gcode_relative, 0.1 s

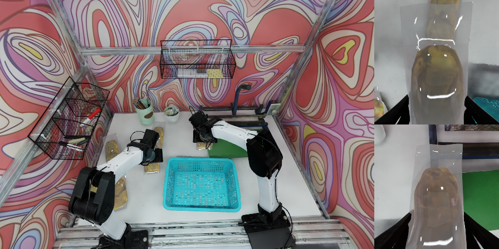R 420 -112 99, 46 -11 -88, -18 -98 3, 77. L 347 177 82, 41 -1 -91, -2 -100 0, 73. Camera -142 52 880, 65 -8 -75, -13 -99 -1

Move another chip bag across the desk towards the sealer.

T1 G91 G1 X-2.0 Y-13.5 Z0.7 A0.0 B0.2 C0.1 S36.5
T2 G91 G1 X13.7 Y-7.3 Z0.6 A0.2 B-0.5 C0.0 S31.7
